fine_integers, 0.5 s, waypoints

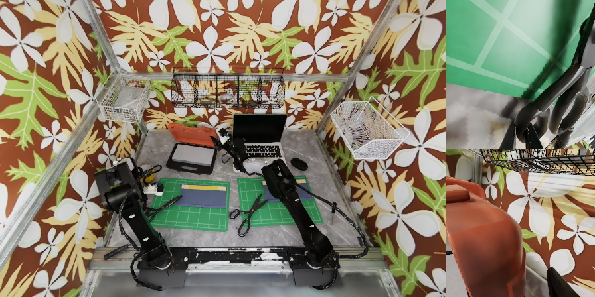R 581 110 148, 72 68 13, 66 -73 18, 49. L 209 443 21, -46 -11 -88, -74 -50 45, 12. Camera -115 68 878, 63 -1 -78, 0 -100 1
58093,10954,14812,-16354,-8334,-20023,4888,20887,44322,2052,24165,-13416,-5088,1174

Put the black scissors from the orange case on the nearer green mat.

57912,11747,14515,-16362,-8559,-20253,4834,20956,44254,2193,24176,-13423,-4980,2343
